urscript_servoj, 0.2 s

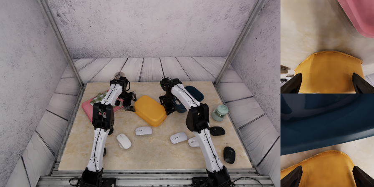R joints 23 148 142 -84 -6 95, 456 -106 48, -2 9 -100, -96 -28 0, 85. L joints -12 147 136 -73 30 -98, 487 114 51, -2 -51 -86, 100 -9 3, 85. Camera -131 65 885, 66 1 -75, 0 -100 -1
servoj([0.3936, 2.5819, 2.4770, -1.4613, -0.1085, 1.6653]) # right
rq_move(3) # right
servoj([-0.2054, 2.5706, 2.3755, -1.2772, 0.5262, -1.7129]) # left
rq_move(1) # left

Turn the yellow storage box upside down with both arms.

servoj([0.3831, 2.5738, 2.4539, -1.4367, -0.0843, 1.6632]) # right
rq_move(0) # right
servoj([-0.1984, 2.5725, 2.3739, -1.2994, 0.5040, -1.6898]) # left
rq_move(0) # left
